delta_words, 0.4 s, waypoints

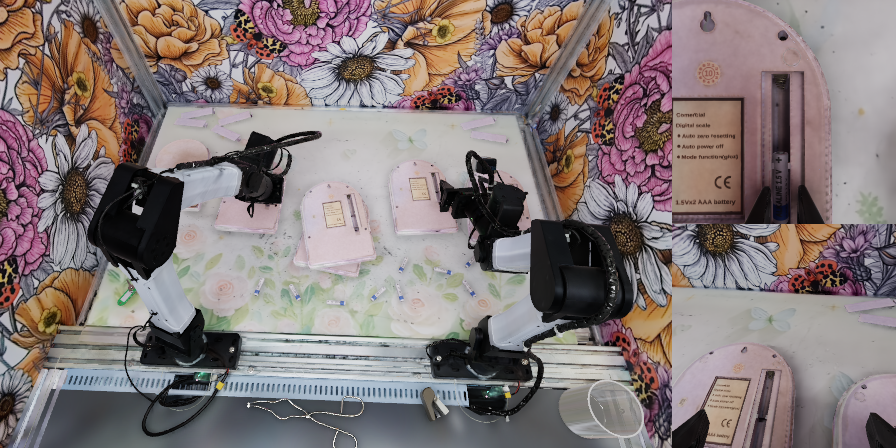R 299 727 543, -15 30 94, 99 5 14, 93. L -174 792 559, 5 89 46, 100 0 -10, 16. Camera 842, 0 86 51, 100 0 0

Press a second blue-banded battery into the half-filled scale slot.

R right 0 tipaway 0 L up 45 near 8 tipnear 2 cw 1 tipleft 1 close 1
